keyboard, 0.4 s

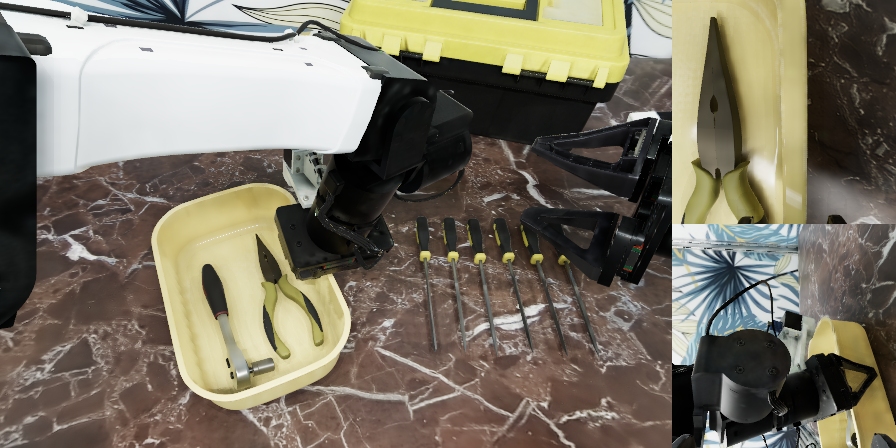R 170 298 278, -83 16 53, 17 99 -3, 81. L -28 438 295, -26 95 15, 91 19 38, 35. Camera 481, -1 78 63, 100 1 0

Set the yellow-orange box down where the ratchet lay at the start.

L> d1 f1 x35
